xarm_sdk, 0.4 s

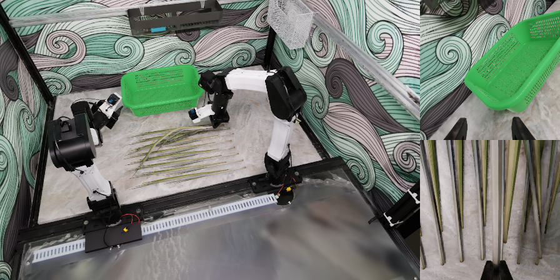R 260 -133 100, 7 13 -99, 100 -1 7, 6. L 398 239 176, 83 -53 -16, -53 -65 -55, 43. Camera -509 94 929, 63 -17 -75, -26 -97 0
right.set_servo_cartesian([259.9, -132.5, 100.1, 176.2, -7.7, 90.2])
right.set_gripper_position(56)
left.set_servo_cartesian([398.4, 238.6, 176.1, -106.6, -55.3, -109.0])
left.set_gripper_position(393)

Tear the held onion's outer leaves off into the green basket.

right.set_servo_cartesian([251.4, -137.6, 160.6, 177.1, -13.3, 77.8])
right.set_gripper_position(33)
left.set_servo_cartesian([398.4, 238.5, 176.1, -106.5, -55.2, -109.1])
left.set_gripper_position(387)
